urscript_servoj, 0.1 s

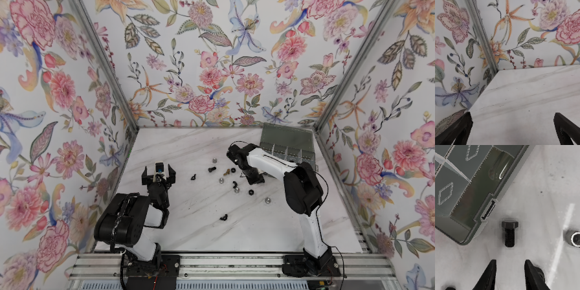R joints 37 124 99 -70 26 112, 356 -129 68, 18 -41 -89, -96 -28 -6, 32. L joints -7 91 11 77 -23 12, 361 329 143, 96 29 -5, 27 -94 -23, 95. Camera -126 57 890, 64 0 -77, 0 -100 0
servoj([0.6506, 2.1587, 1.7199, -1.2300, 0.4522, 1.9522]) # right
rq_move(169) # right
servoj([-0.1172, 1.5960, 0.1990, 1.3448, -0.4021, 0.2095]) # left
rq_move(0) # left

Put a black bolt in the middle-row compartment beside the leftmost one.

sync()
